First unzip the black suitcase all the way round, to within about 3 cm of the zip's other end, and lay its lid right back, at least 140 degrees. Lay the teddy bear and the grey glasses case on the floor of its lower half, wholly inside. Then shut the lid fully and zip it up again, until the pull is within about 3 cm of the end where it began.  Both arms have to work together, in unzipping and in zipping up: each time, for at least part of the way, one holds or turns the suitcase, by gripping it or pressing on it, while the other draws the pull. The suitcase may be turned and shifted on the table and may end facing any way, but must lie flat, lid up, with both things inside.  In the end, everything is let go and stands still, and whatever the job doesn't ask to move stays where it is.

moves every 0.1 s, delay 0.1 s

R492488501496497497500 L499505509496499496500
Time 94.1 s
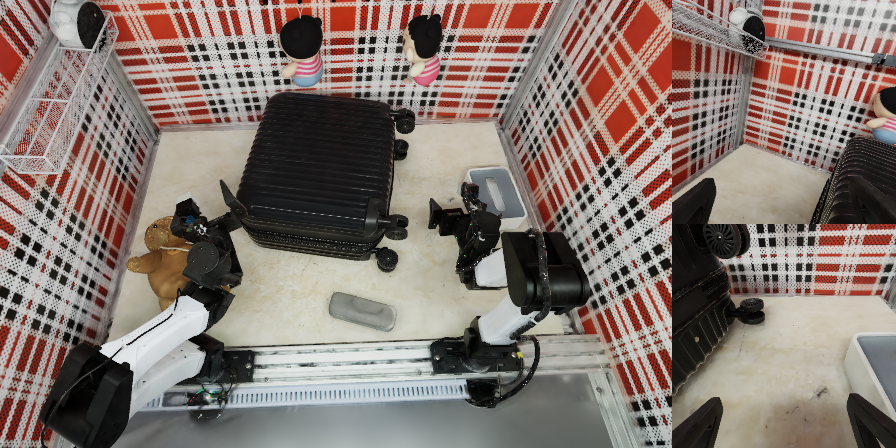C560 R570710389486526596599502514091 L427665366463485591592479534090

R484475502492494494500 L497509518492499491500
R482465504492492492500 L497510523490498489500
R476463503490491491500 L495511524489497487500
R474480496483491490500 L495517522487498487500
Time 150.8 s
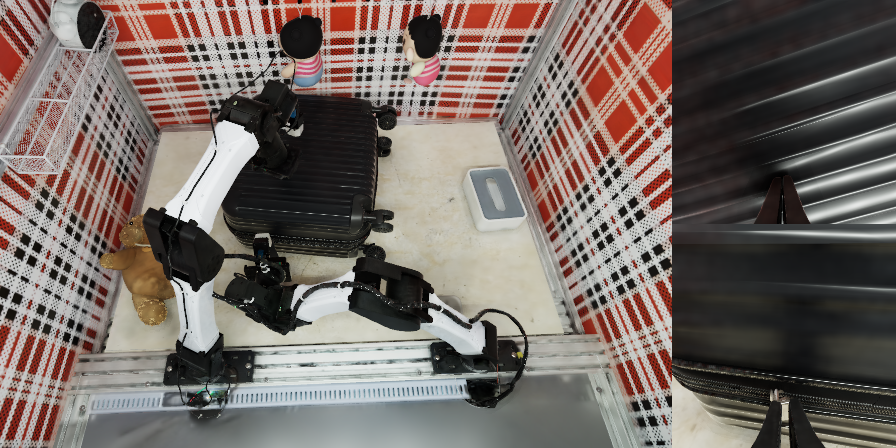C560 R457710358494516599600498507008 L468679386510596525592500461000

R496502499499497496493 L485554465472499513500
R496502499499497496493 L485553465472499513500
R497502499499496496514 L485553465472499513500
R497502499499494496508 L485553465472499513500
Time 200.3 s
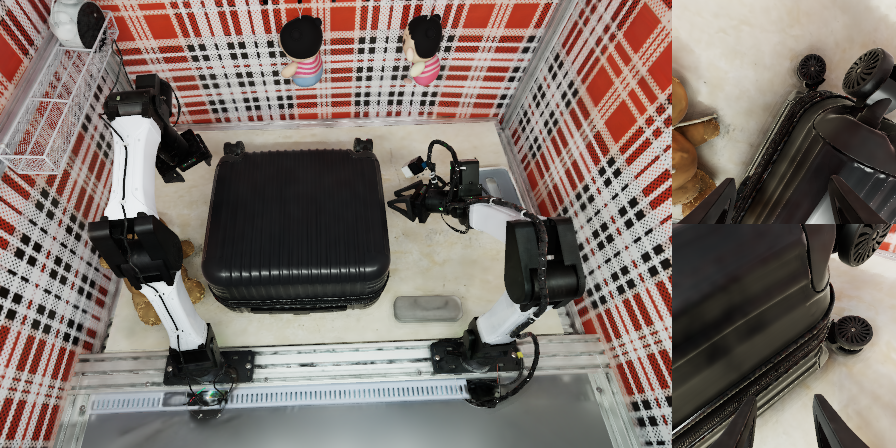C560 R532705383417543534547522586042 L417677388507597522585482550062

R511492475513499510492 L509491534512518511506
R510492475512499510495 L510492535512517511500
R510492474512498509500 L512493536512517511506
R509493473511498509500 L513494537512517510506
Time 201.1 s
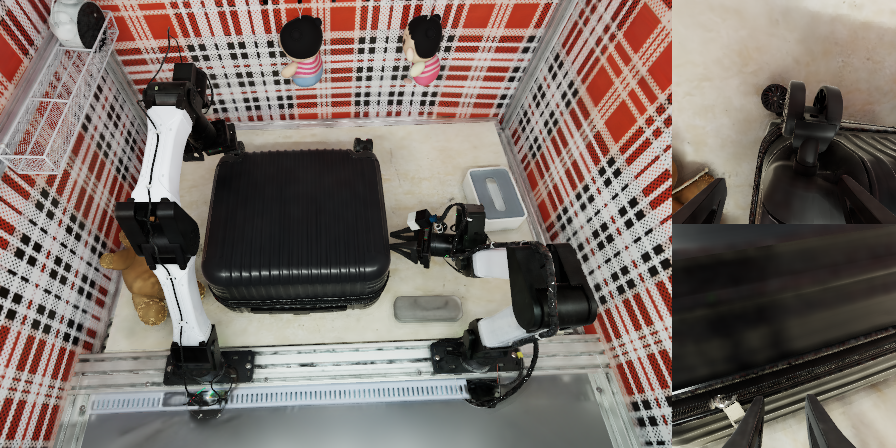C560 R529709356405524521523505597030 L428681404504596529598490517077

R507492484506500506500 L509493528511511507500
R508492495501502505500 L506499526510508506500
R509492501497504505500 L502502525510505505500
R509493503494505505500 L501505525510504504500
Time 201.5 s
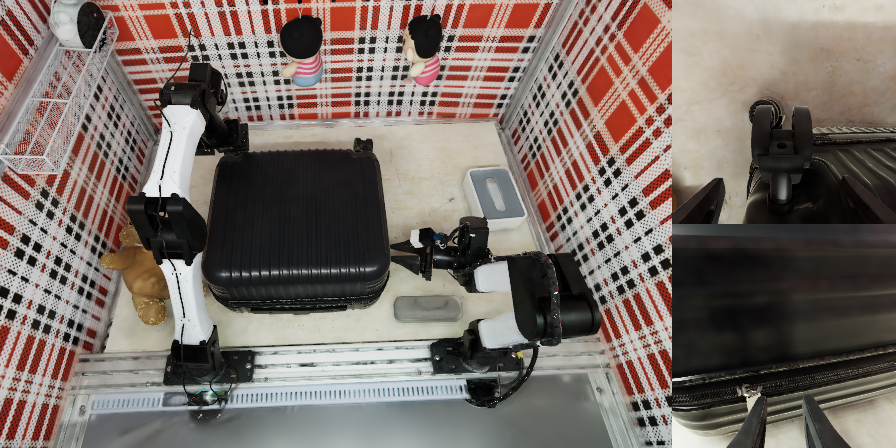C560 R529709350404519519518493598028 L432684409504595532600494506078

R509494504493505505500 L500508522509503504500
R509494505492506504500 L500505520509502503500
R509495505491506504500 L499503518508502503500
R508496504491505504500 L499500514507502503500
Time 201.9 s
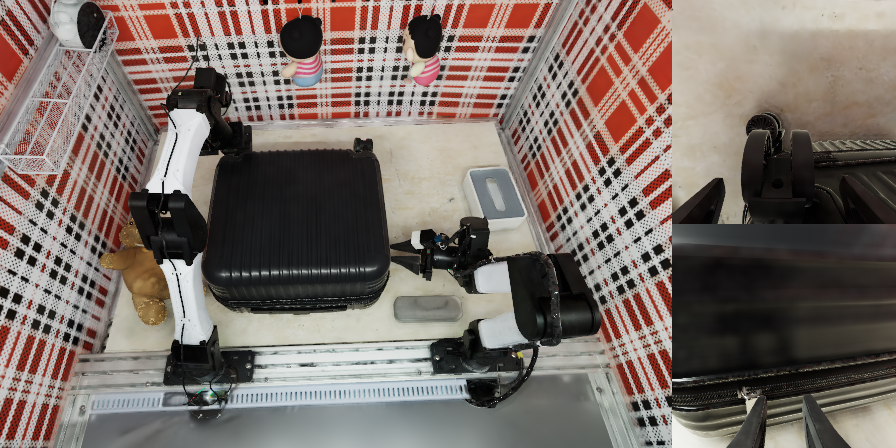C560 R529708349403517518517491598028 L432689413504593536600494505078

R507498505491505503500 L498500511506502503500
R505500505491505502500 L498501510506501503500
R503501504492504501500 L498502509505501503500
R502502503493503500500 L498500506504501503500
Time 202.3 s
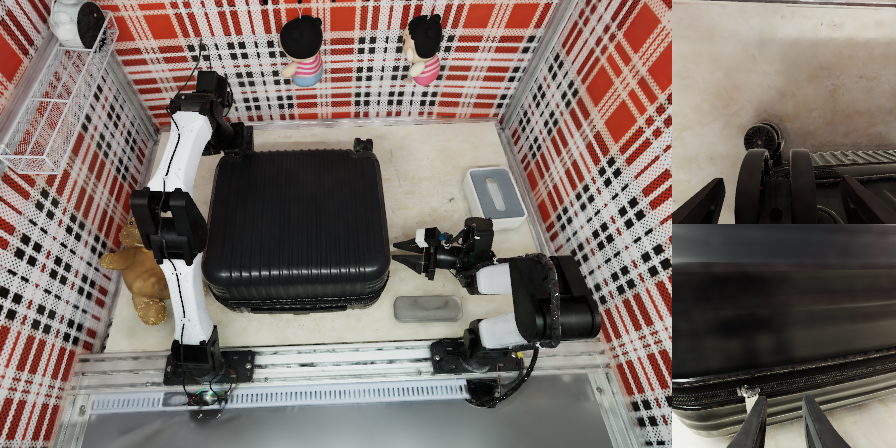C560 R531707349403515520519494598028 L433691416504592539600494504078

R501502503495503500500 L497497503503502504500
R501502503496502500500 L497497501502502504500
R501502503497502499500 L497496500502502504500
R501502502 L497496500502502504500
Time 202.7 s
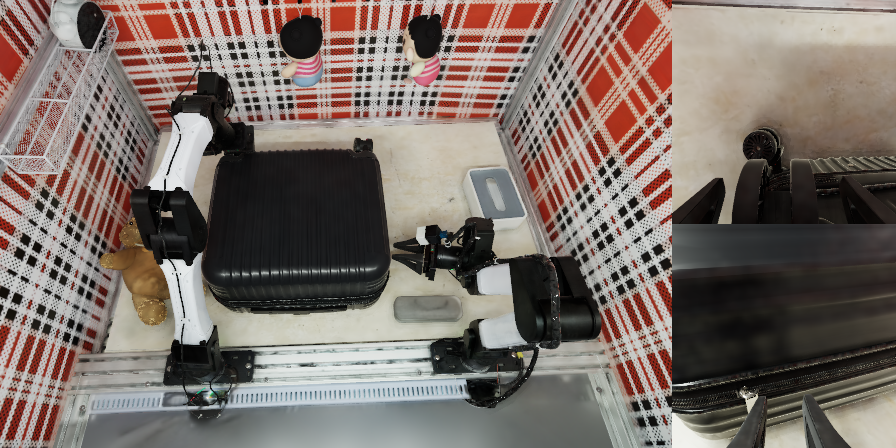C560 R531707350403515520520499598028 L433692417504592540600494504078

R501502502 L497496499501502504500
L497495498501501503500
R500499502 L498495498501501503500
R500499502 L498495498
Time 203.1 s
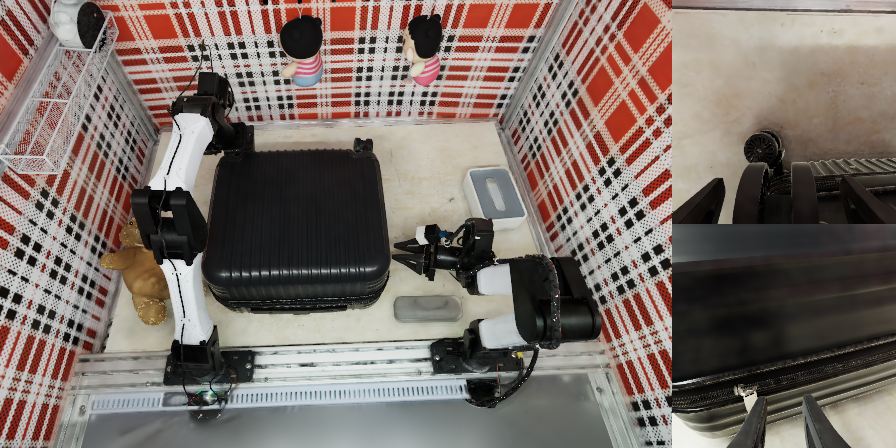C560 R531708350404516521522501598028 L433692418503591541600495503078

R500498502 L498496498
R500498501 L498497498
L499497498
L499498498
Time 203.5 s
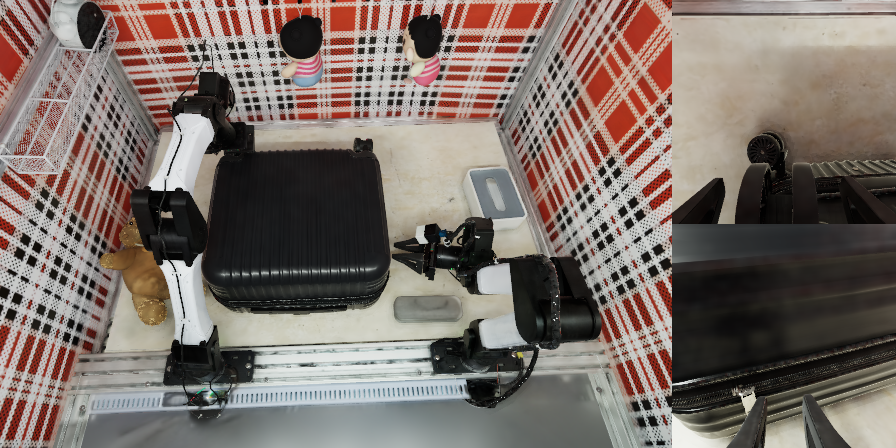C560 R531707350404517521522501598028 L432692418501591542600497503078

L499498497
L499498498
L499498498
L500499498
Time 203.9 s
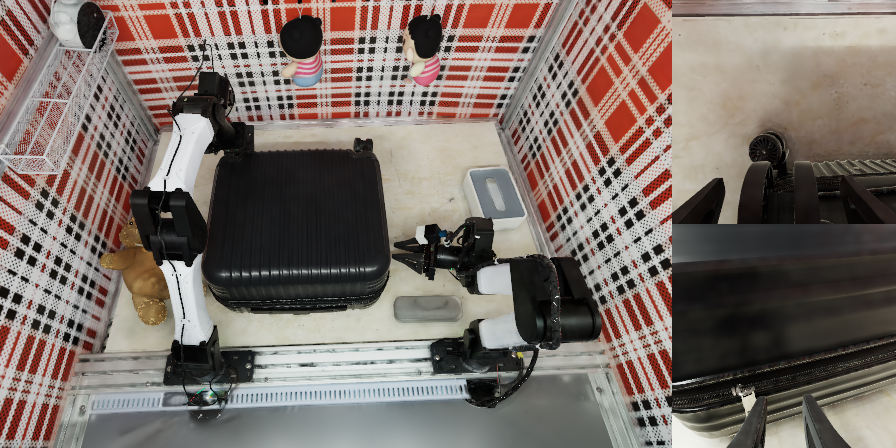C560 R531707350404517521522500598028 L432691418501591542600498503078

L501499498
L502499498
L502499498
L501500499
L501500499499500499460
L501500499499500499460
L500500500500500500460
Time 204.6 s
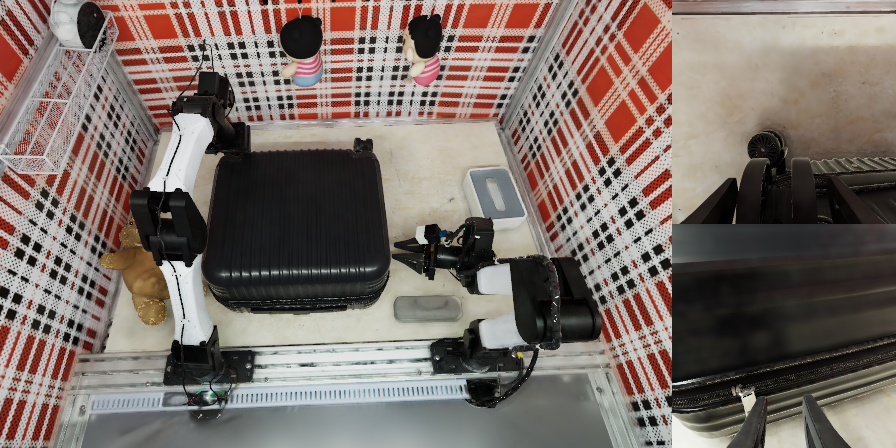C560 R531707350404517521522500598028 L432691417501591542600498503052

L502501501500500499460
L502501501500500499460
L502500501500500499460
hold
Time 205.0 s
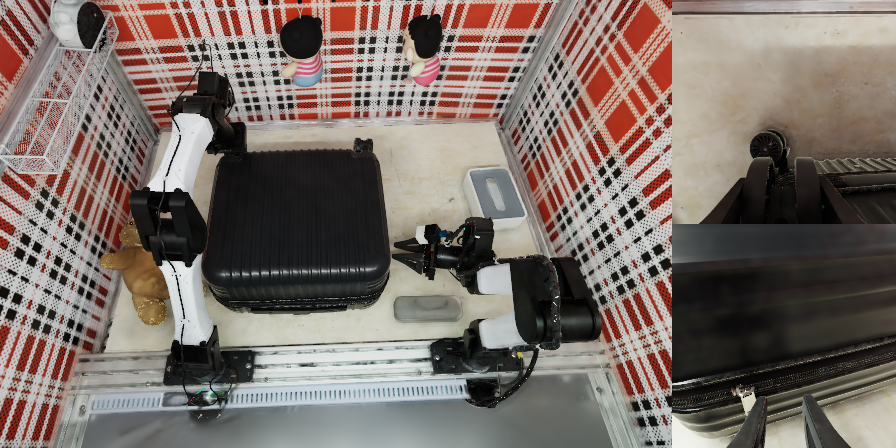C560 R531707350404517521522500598028 L432691417500591542600498503044

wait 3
R500500494
R501500489
R501500486499501500500
R501504486497501500500
R501507486495501500500
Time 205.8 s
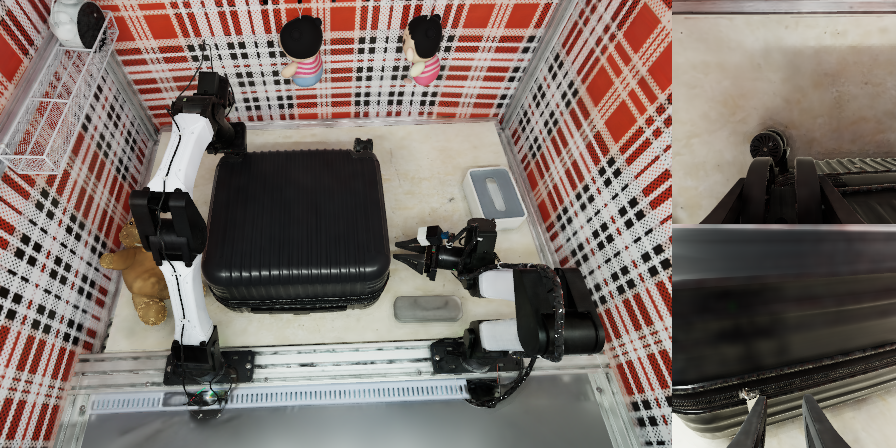C560 R531705349404516523522496597028 L432691417500591542600498503044

R501508488495501500500
R501508486495501500500
R501508486495501500500
R501508486494501500500
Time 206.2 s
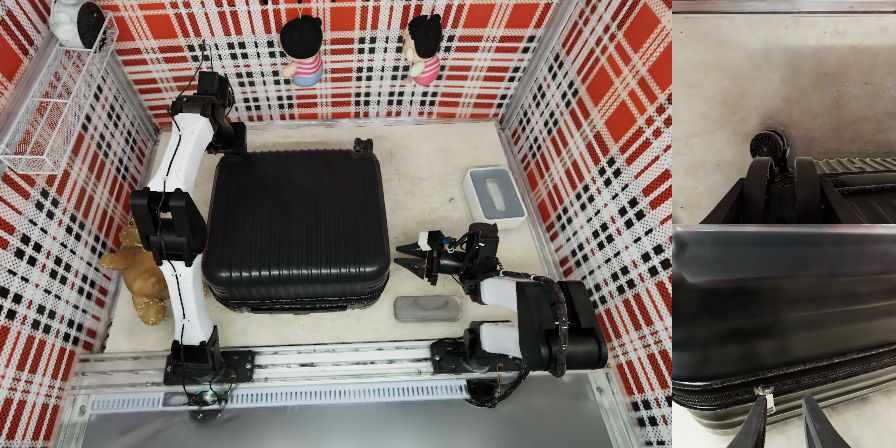C560 R532705346404516523523496597028 L432691417500591542600498503044

R501508489494501500500
R501508492494501500500
R501509494495500500500
R500509495495500500500
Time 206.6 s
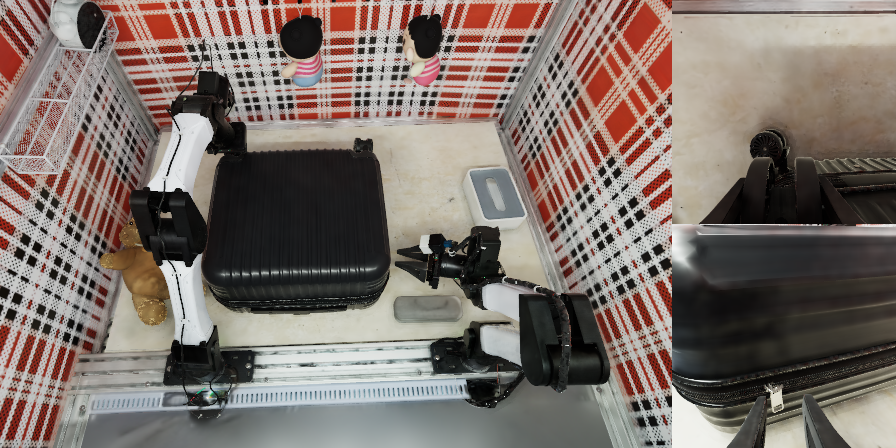C560 R532705344404516523523497597028 L432691417500591542600498503044

R500508495495500501500
R500508495496500501500
R500507495497500500500
R500503498
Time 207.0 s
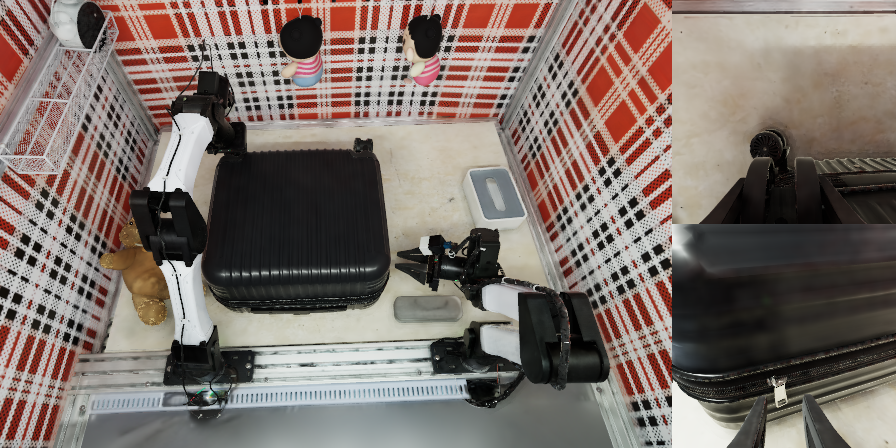C560 R532707343404517523524500597028 L432691417500591542600498503044

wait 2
R497500500
R494501501
R492502501
R491503503
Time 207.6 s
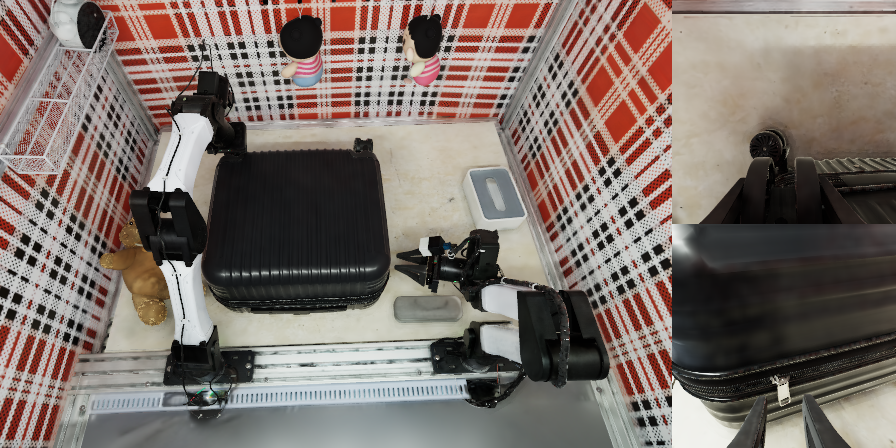C560 R532707343404516522523501597028 L432691417501591542600498503044

R491502505
R491501506
R493500507502503500500
R494499507502503500500
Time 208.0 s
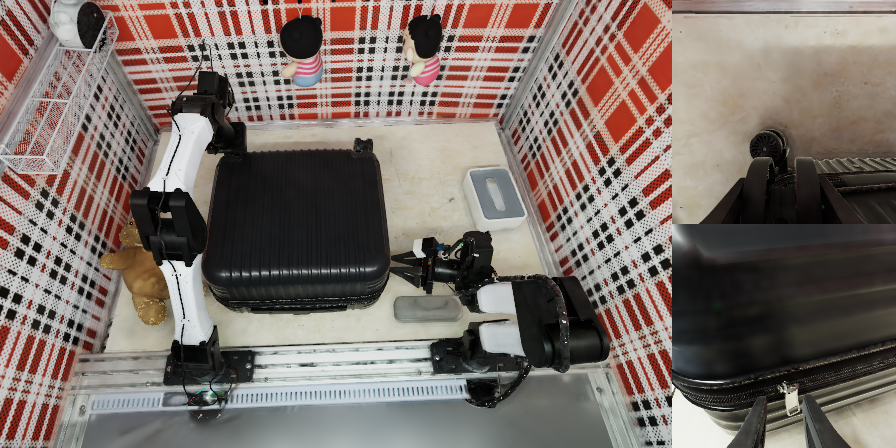C560 R529709342404517521521503598028 L432691417501591542600498503044

R495498508502503500500
R494497507502503499500
R495498507502503499500
R500500500500500500500
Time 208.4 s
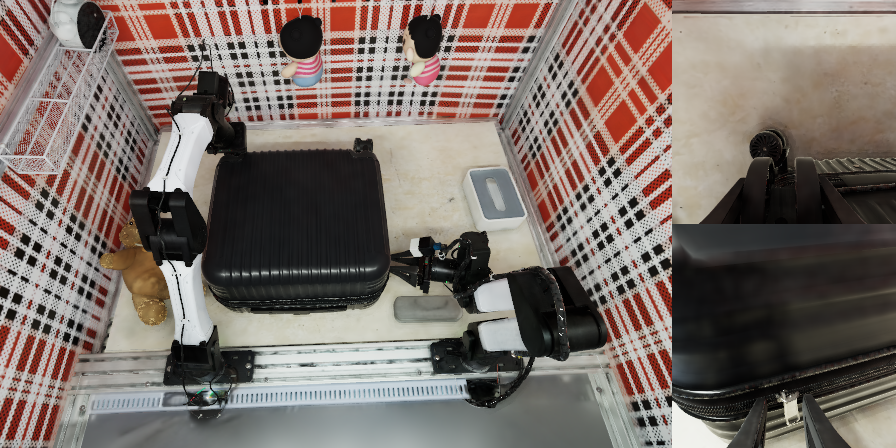C560 R527709343404516521522503598028 L432691417501591542600498503044

hold
R501500500
hold
R502499501501501499500
R503497503
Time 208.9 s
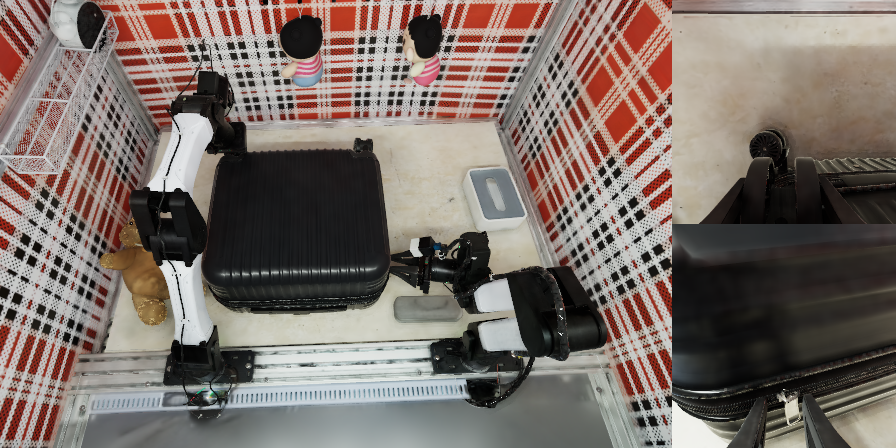C560 R527709342404516521522504597028 L432691417501591542600498503044

R503496505502502498500
R502497505
R501497504
R500497505
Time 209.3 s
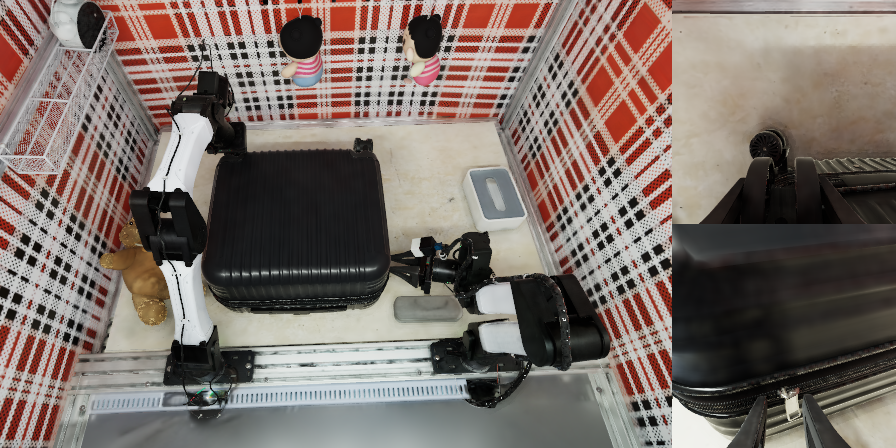C560 R528709342404517522523504597028 L432691417501591542600498503044

R500496505503501499500
R500496506504501499500
R500496506504501499500
R500498504
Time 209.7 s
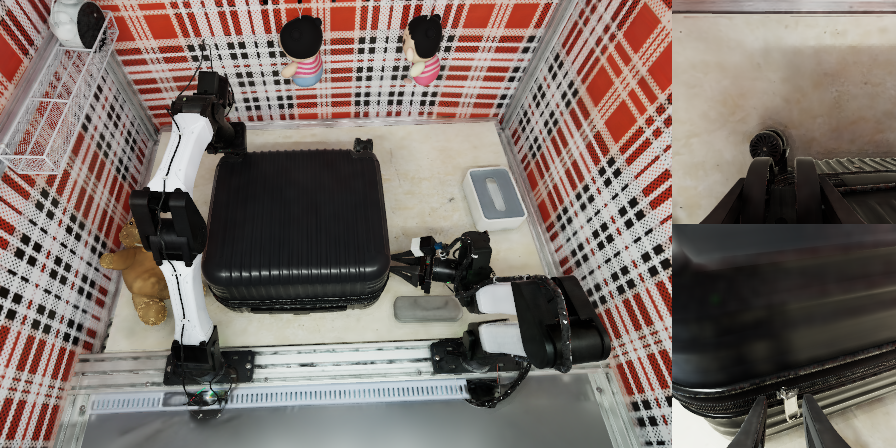C560 R528708343404517522523503597028 L432691417501591542600498503044

R500499503
R501500501
R501500501500500500472
R500500500500500500472
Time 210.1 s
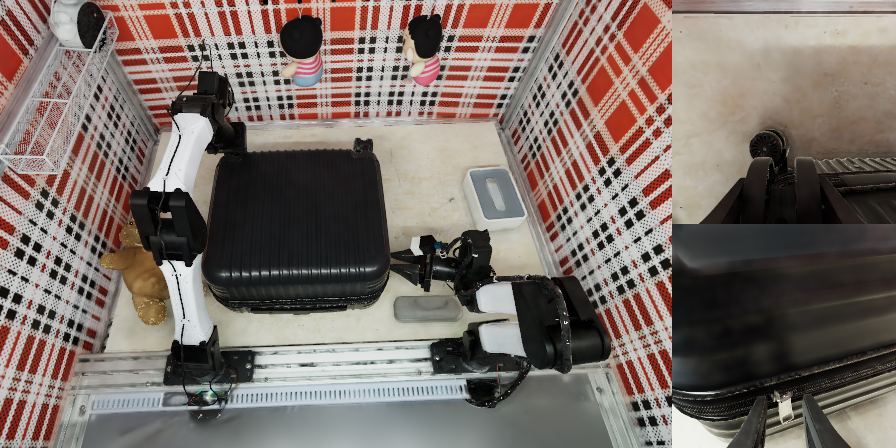C560 R528708343404517523524501597019 L432691417501591542600498503044

R500500500499500500490
R500500500499500500494
R500500500499500500494
R500500500499500500494
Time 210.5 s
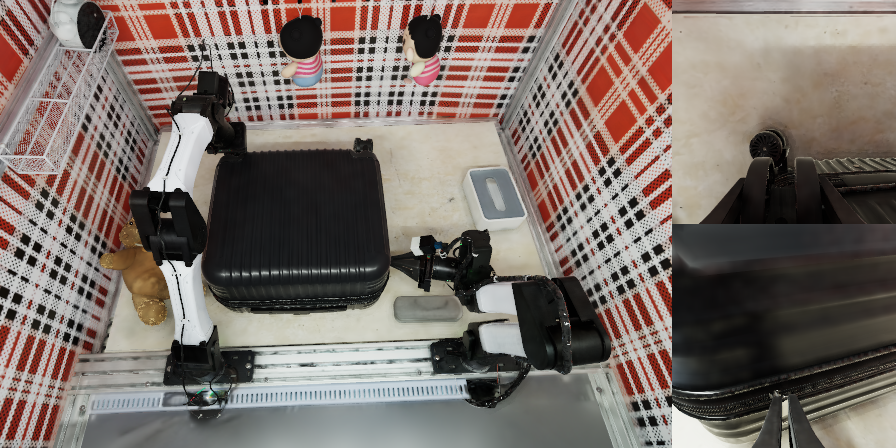C560 R528708343404518523523501597007 L432691417501591542600498503044

hold
hold
hold
hold
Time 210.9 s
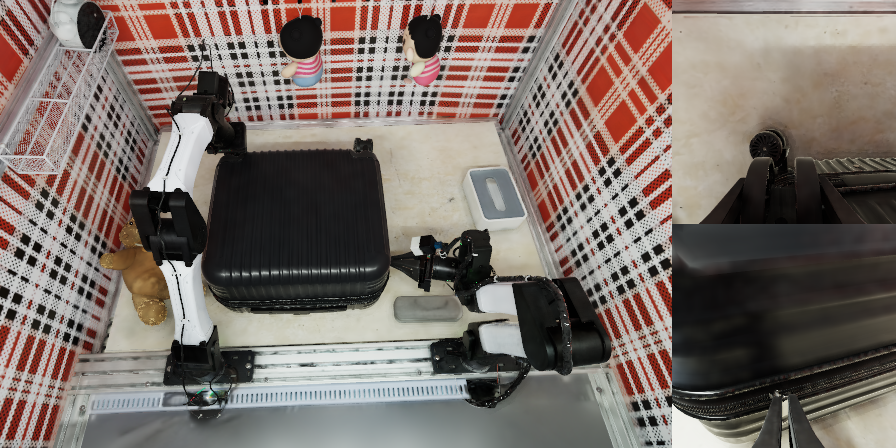C560 R528708343404518523523501597007 L432691417501591542600498503044

R501503493494499497494
R501506485488497494494
R501507480487496492494
R501508478488496493494
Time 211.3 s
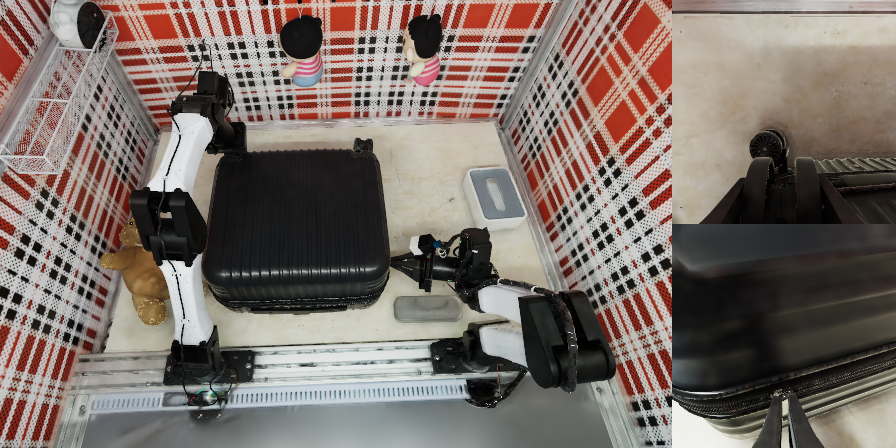C560 R528708342405522522524504597007 L432691417501591542600498503044

R501509477490496492494
R500512475489495491500
R502513479489499488500
R500500500500500500500
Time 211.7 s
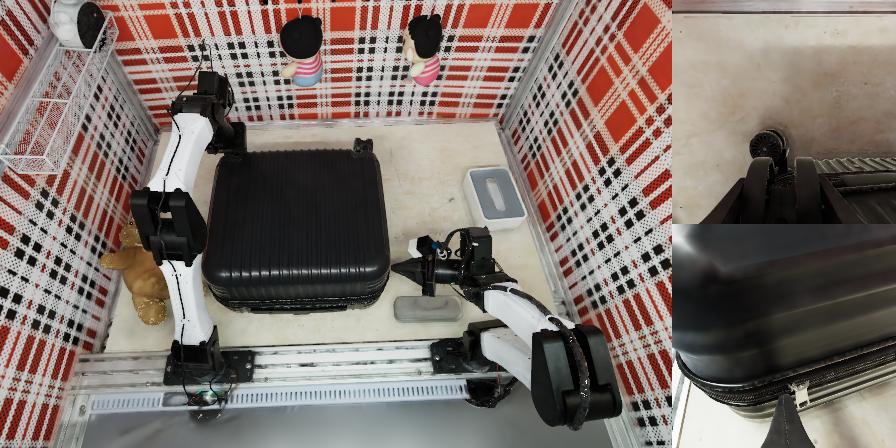C560 R529707338407531519522509597000 L432691417501591542600498503044

R500500500500500500500
hold
R499501496
R499500497
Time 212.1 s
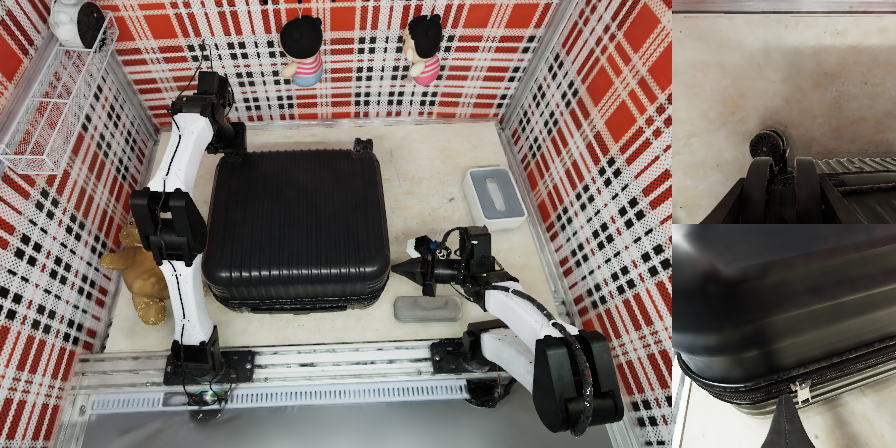C560 R529707338408533519523508597000 L432691417501591542600498503044

R499500497
R499500497
R499500497
R503500496500499501514
R507500495500499501509
R507501499502498501522
R505500502504497502514
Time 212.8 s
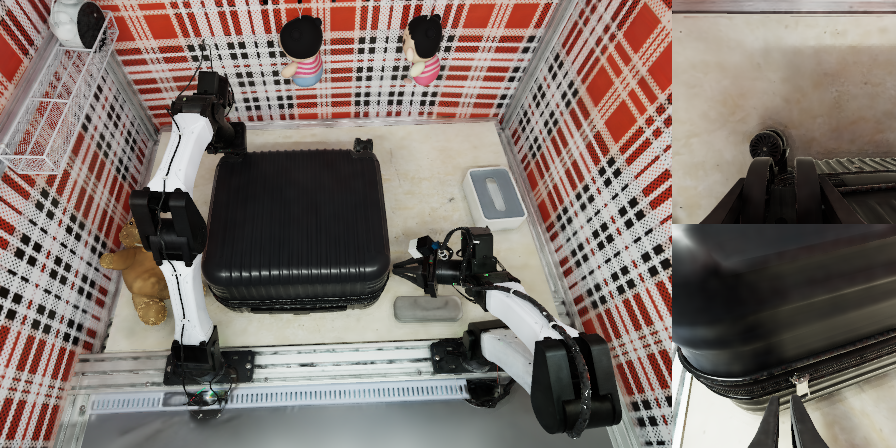C560 R531708338408533520524509597013 L432691417501591542600498503044

R502499505506496502509
R501498507508497502500
R500496506509497502500
R497495505508497502500
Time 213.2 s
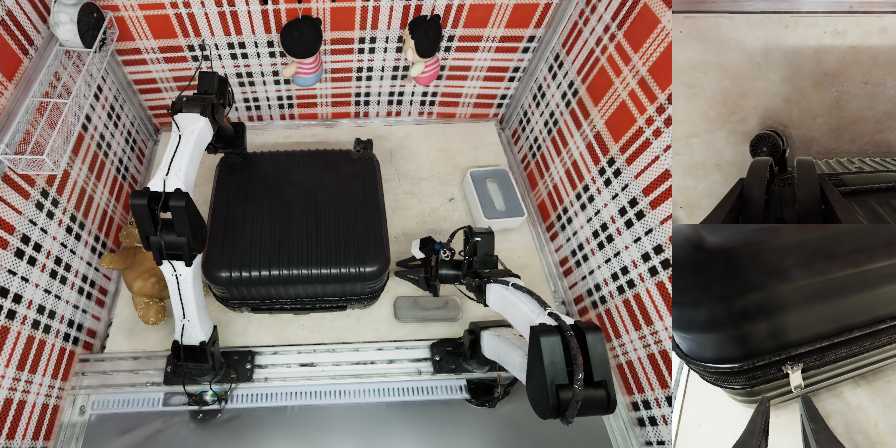C560 R532709339407533519523507597024 L432691417501591542600498503044

R495496504506498502500
R495496502504498501500
R496498501
R498500499
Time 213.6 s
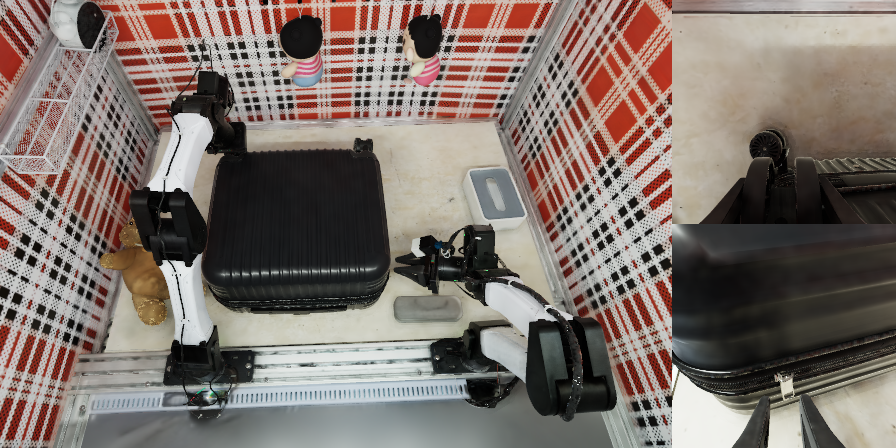C560 R532708341407531521522501598024 L432691417501591542600498503044

hold
hold
hold
hold
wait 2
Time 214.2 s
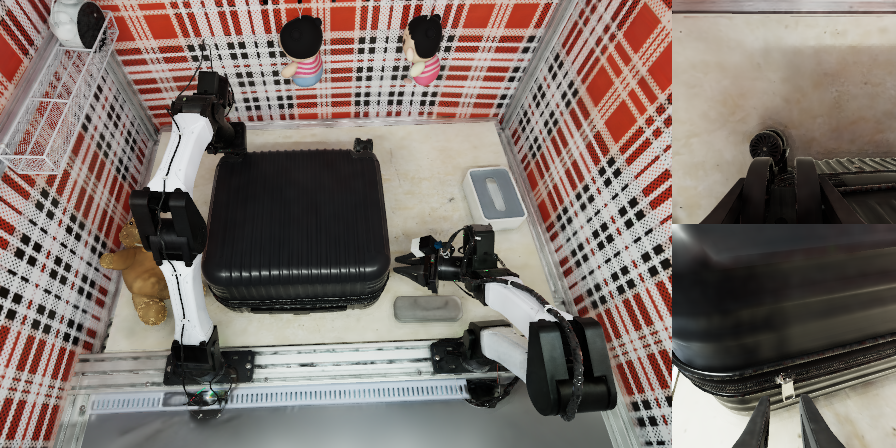C560 R531708341407530520522501598024 L432691417501591542600498503044

hold
hold
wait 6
R497502501
R494502502500501500500
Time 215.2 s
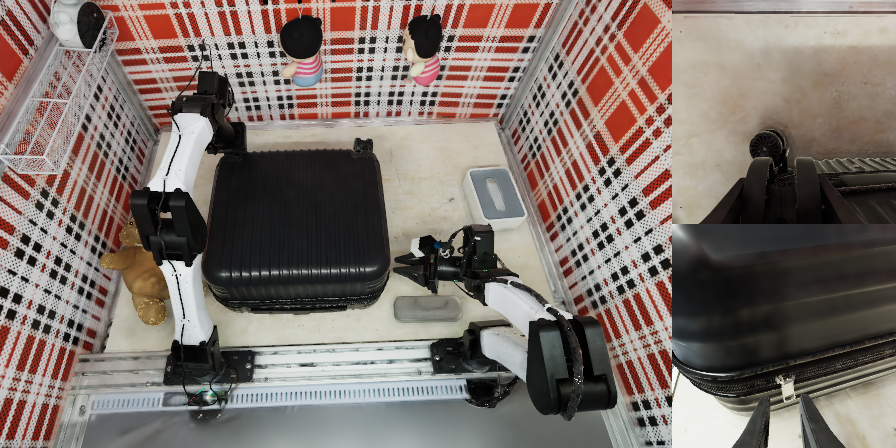C560 R531708341407530520521501598024 L432691417501591542600498503044

R493501503
R494500506
R495500510501504499500
R496501510501504499500
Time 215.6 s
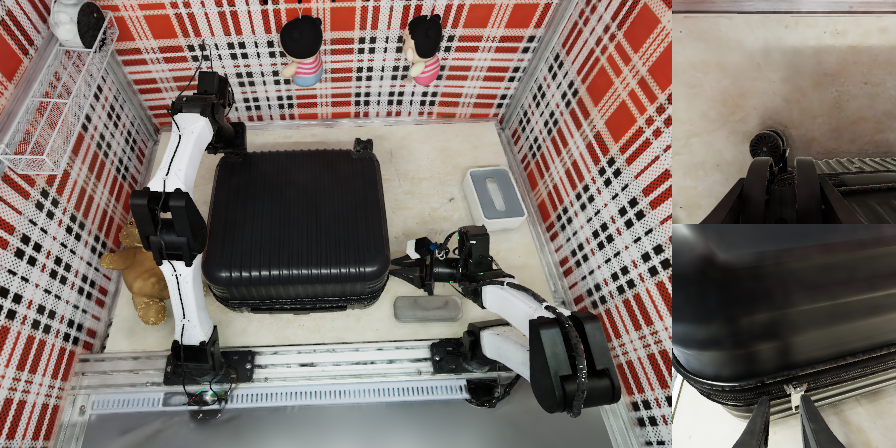C560 R529708340406529518520503598024 L432691417501591542600498503044

R497501508501503499500
R498500505
R500500505
R501500504
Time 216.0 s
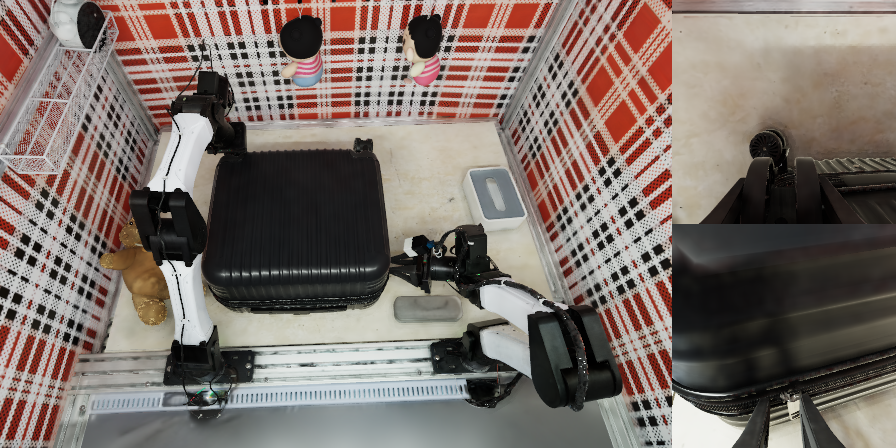C560 R527709341406529519521503598024 L432691417501591542600498503044

R501500504
R501500504
R501500504
R501500503
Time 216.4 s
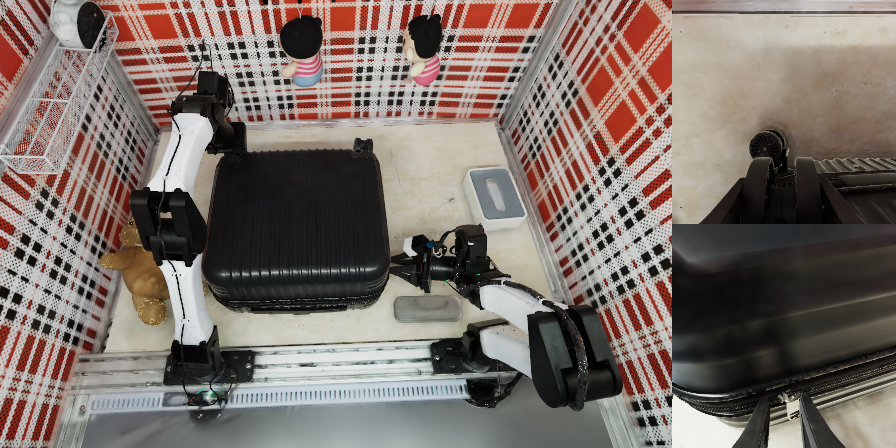C560 R527709341407530520522503598024 L432691417501591542600498503044

R500500502
hold
hold
hold
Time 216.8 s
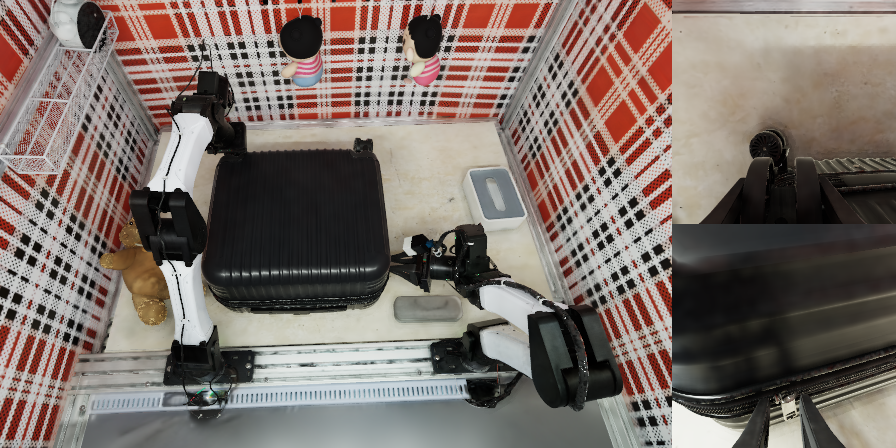C560 R527709342407530521523502597024 L432691417501591542600498503044

hold
R500500501500499499490
R500500502501499499490
R500500502501499499480
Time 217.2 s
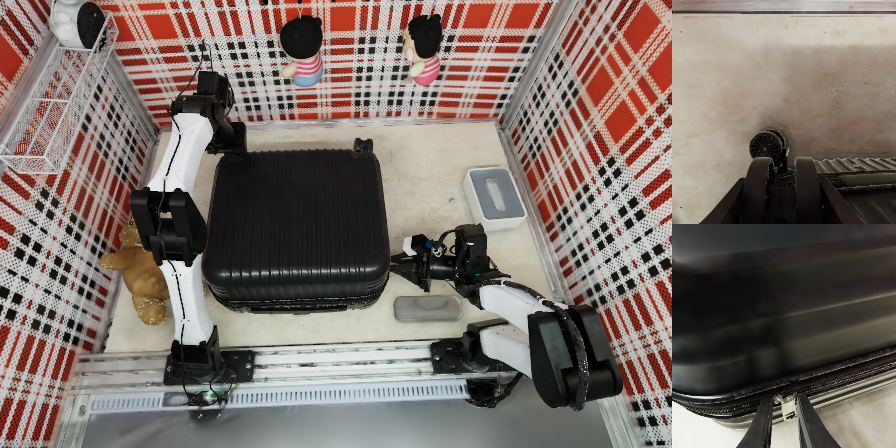C560 R527709342407530521523502597018 L432691417501591542600498503044

R500499503501499499485
R500498502501499500493
R500498502501499500493
R500498502500499500493
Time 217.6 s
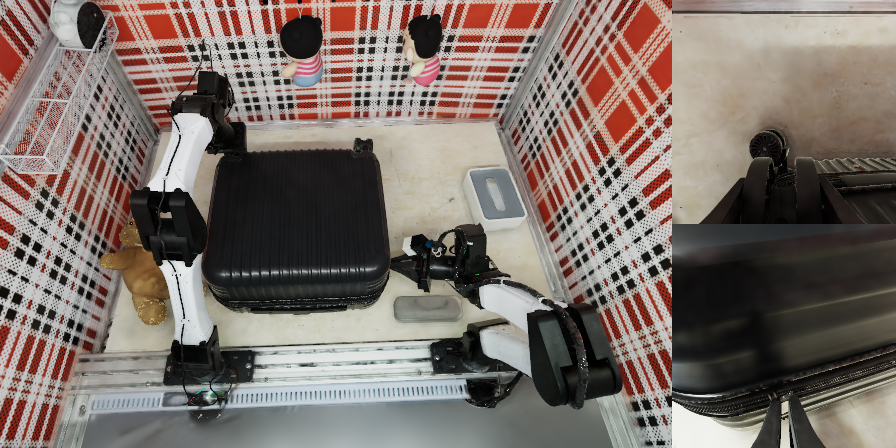C560 R528709342407531521523502597008 L432691417501591542600498503044

R500498502
R500498501
R500498501
R500498500
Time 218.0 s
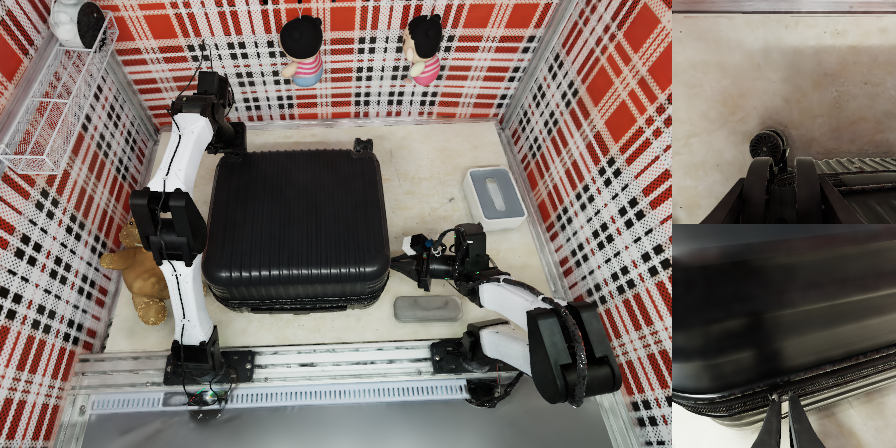C560 R528709343407531521522501597008 L432691417501591542600498503044

R500498500
R499498500
R499498500
R499498500
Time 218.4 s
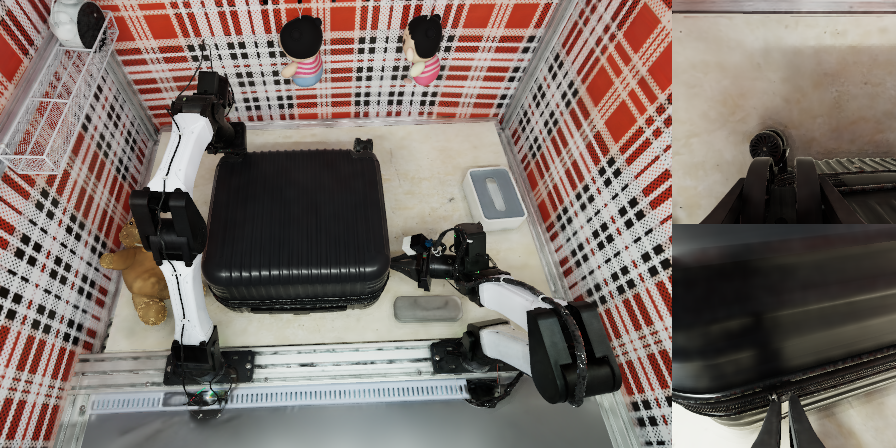C560 R528709343407531521522501598008 L432691417501591542600498503044

R500498500
R500498500
R500498500
hold
R499498500
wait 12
R500501491496499498493
R501504482492498495493
R501505478490497494493
R501506476490497494493
R501506477490498493493
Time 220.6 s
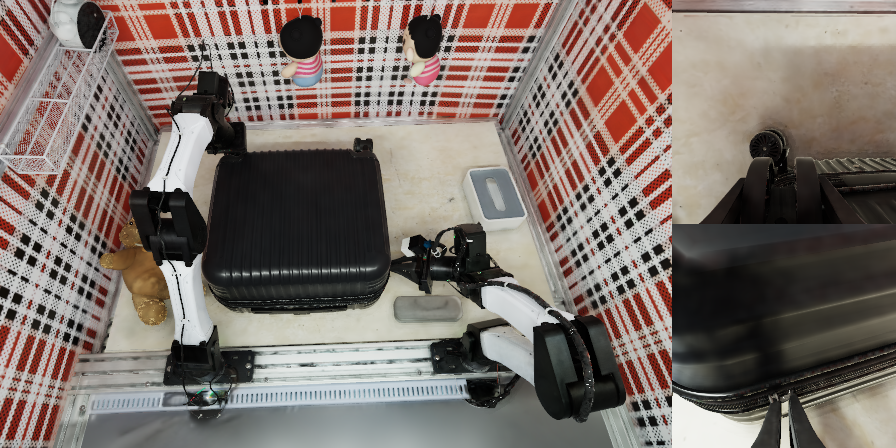C560 R528709340409536520523503597008 L432691417501591541600498504044

R502507479491501492493
R502507483492505493493
R503508488493510494493
R503508491493513495493
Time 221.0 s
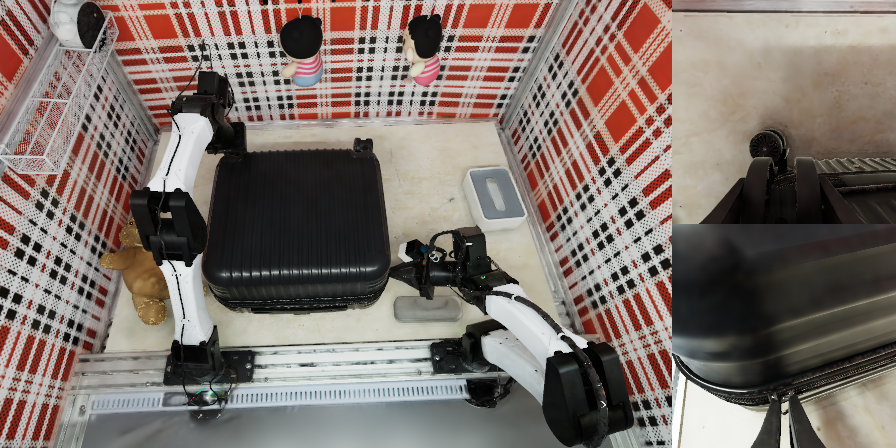C560 R528709336412544520525505597008 L432691417501591541600498504044

R504508494494515495493
R505509497495516495493
R505509499496516495493
R505509501497516496493
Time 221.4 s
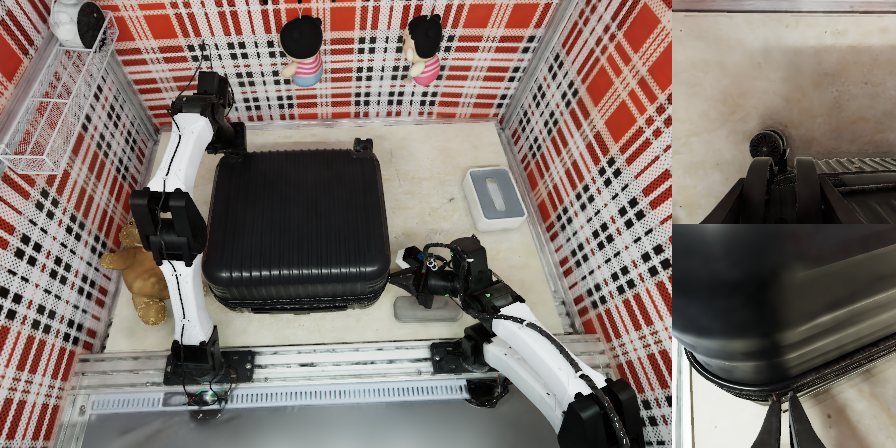C560 R528709332416548527534505594008 L432691417501591541600497504044

R506510503498517496493
R506510505499517496493
R507510507500517496493
R507509509501518496493
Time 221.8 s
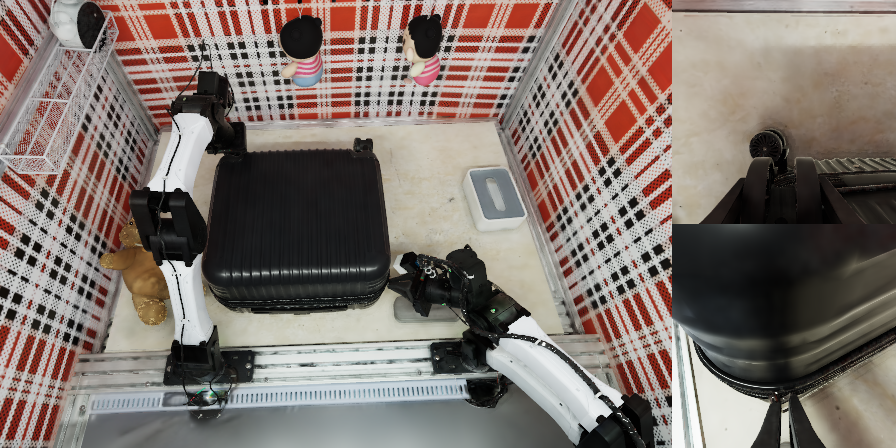C560 R527709329420549533541505591008 L432691417501591541600497504044

R508506512502518496493
R508506513502519496493
R508505513503519497493
R507503511503518498493
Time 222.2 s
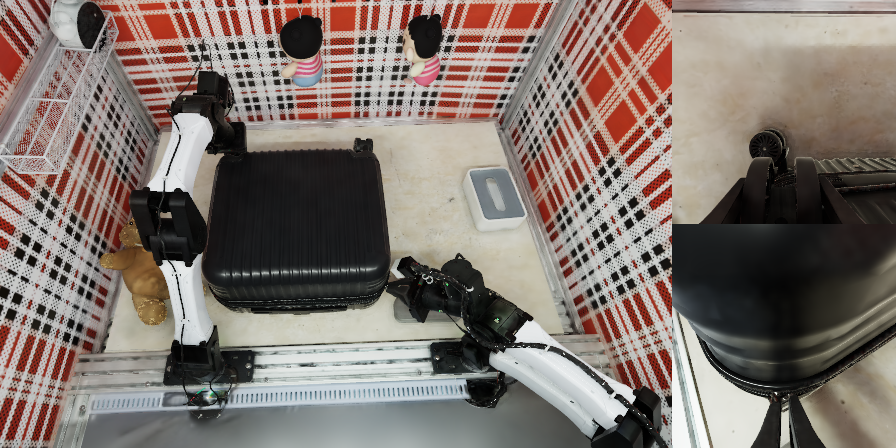C560 R526709327423551538547505588008 L432691417501591541600497504044

R506502511503518498493
R505500511504517499493
R505498511505517500493
R504497511505517501493
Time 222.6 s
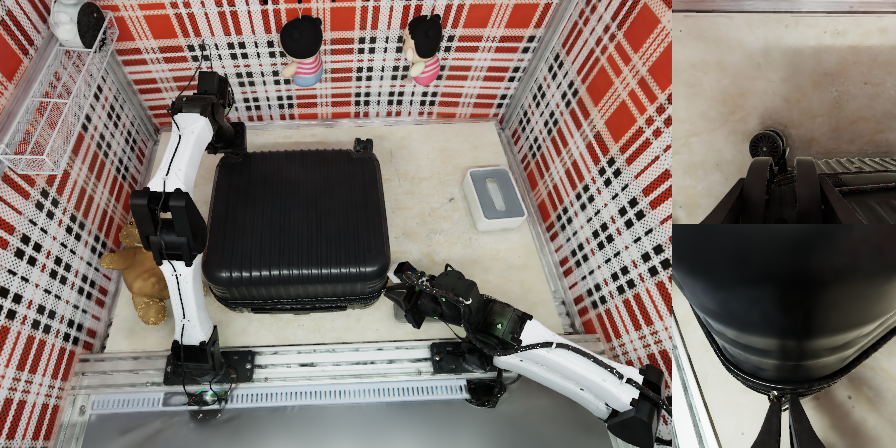C560 R525709325426552542552504585008 L432691417501591541600497504044

R503497511506517503493
R501496510507517505493
R500495510507516506493
R498495509507516507493
